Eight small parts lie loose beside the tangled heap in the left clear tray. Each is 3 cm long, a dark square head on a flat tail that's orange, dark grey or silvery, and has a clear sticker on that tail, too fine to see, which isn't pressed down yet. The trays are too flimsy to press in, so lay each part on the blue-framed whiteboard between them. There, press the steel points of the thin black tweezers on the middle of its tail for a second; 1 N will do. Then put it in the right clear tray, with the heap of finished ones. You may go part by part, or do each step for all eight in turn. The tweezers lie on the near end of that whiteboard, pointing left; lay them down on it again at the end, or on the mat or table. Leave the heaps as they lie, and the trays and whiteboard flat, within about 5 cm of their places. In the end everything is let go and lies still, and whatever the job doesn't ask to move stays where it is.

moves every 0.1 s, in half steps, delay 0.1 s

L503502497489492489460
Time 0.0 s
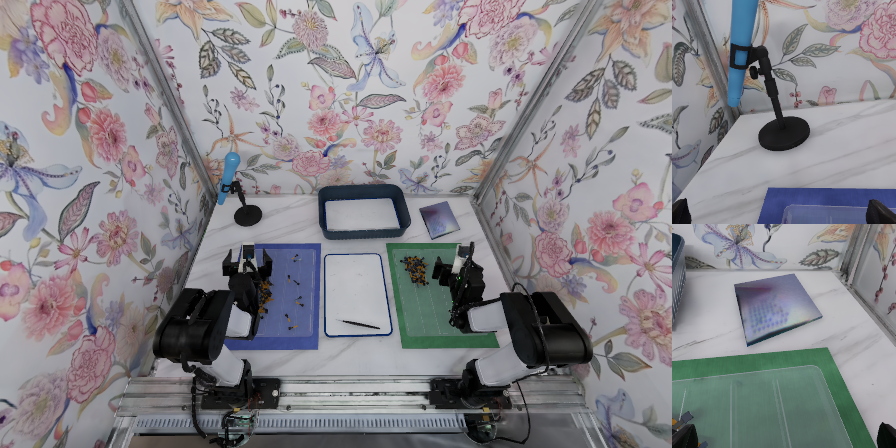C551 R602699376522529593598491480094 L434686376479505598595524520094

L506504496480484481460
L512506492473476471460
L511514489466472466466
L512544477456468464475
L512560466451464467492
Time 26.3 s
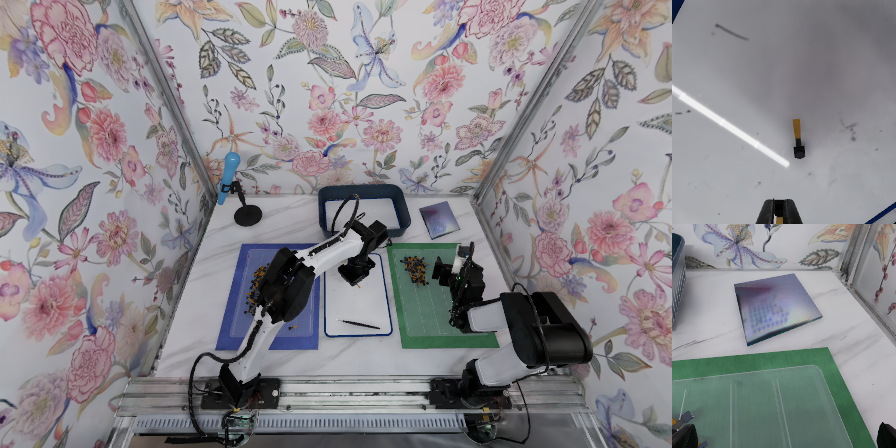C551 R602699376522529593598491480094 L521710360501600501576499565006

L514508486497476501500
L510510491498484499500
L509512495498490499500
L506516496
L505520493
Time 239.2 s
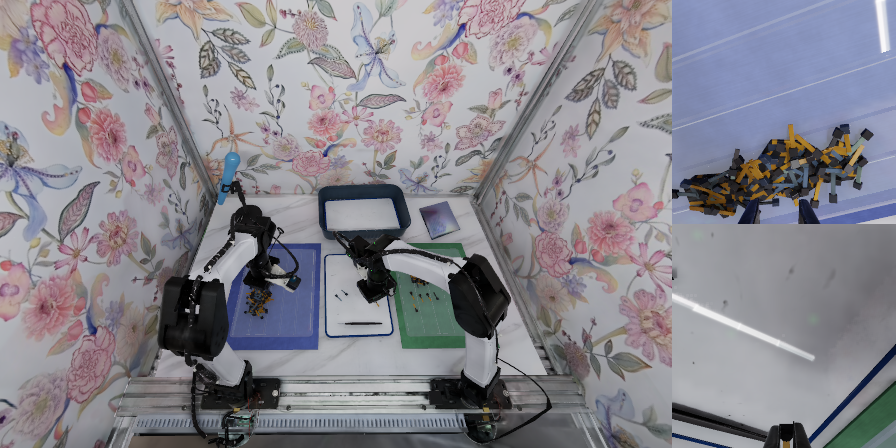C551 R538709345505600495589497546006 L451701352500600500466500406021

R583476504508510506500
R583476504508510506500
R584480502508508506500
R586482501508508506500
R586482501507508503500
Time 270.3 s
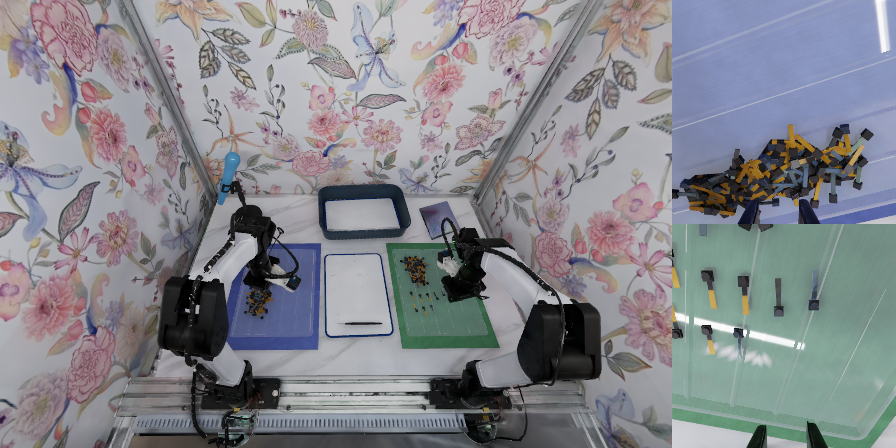C551 R592700342501600499596499527020 L451701352500600500466500406021

hold
hold
hold
hold
hold
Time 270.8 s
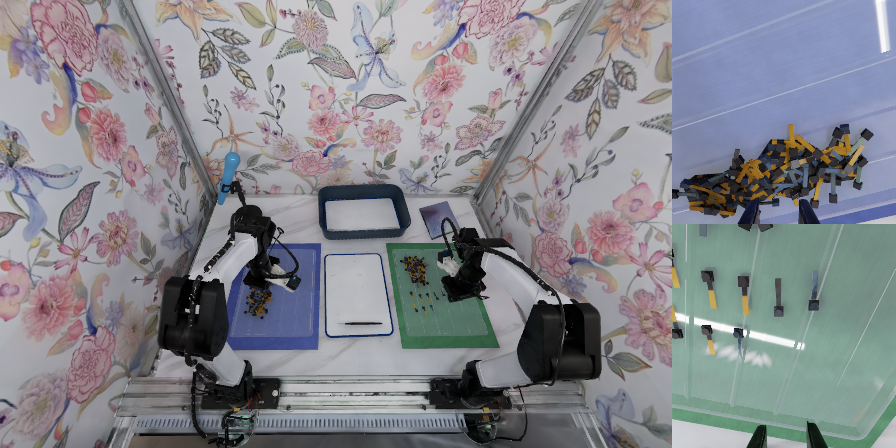C551 R592700342501600499596499527020 L451701352500600500466500406021

hold
hold
hold
hold
hold
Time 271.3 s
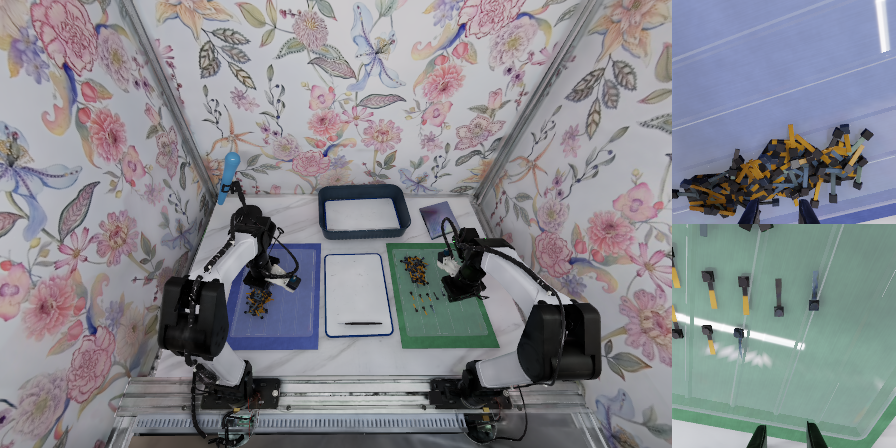C551 R592700342501600499596499527020 L451701352500600500466500406021

done
